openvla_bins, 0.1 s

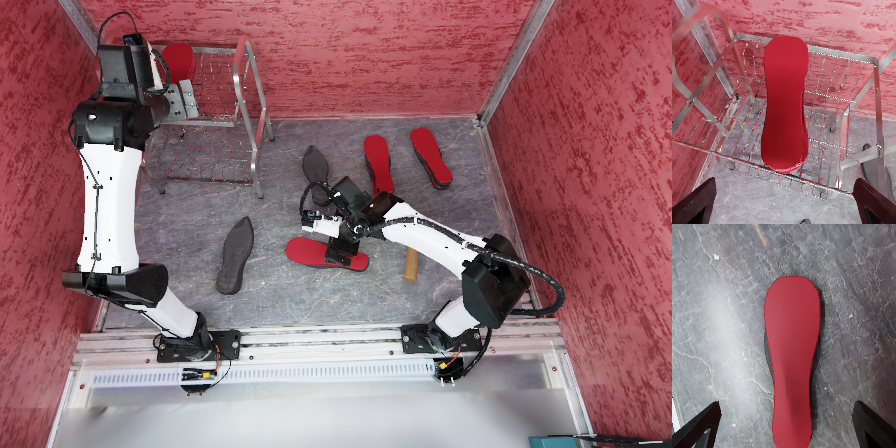R -8 49 910, -43 34 84, 21 -87 45, 95. L -350 -256 730, -17 -44 88, 98 -18 10, 95. Camera 955, 1 -46 -89

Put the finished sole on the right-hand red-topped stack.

130 130 133 128 128 128 255 128 128 130 128 128 128 255
